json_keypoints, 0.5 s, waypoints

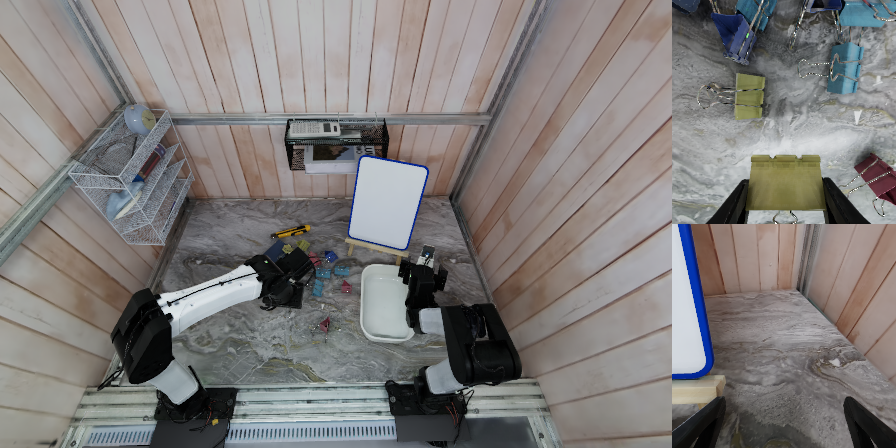R 367 -356 97, 87 -38 -32, -37 -92 10, 95. L 248 72 96, 22 -3 -97, -13 -99 0, 49. Camera -115 -60 895, 63 -1 -78, -2 -100 0
{"right": {"points": [262.6, -310.0, 135.2, 387.9, -303.1, 91.2, 345.2, -408.9, 102.4]}, "left": {"points": [221.5, 76.1, 213.3, 243.9, 38.3, 96.5, 252.7, 106.5, 96.3]}}

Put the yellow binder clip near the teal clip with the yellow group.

{"right": {"points": [262.6, -310.0, 135.2, 387.9, -303.1, 91.3, 345.2, -408.9, 102.4]}, "left": {"points": [218.3, 79.9, 220.2, 243.9, 63.8, 103.4, 247.4, 89.9, 103.5]}}
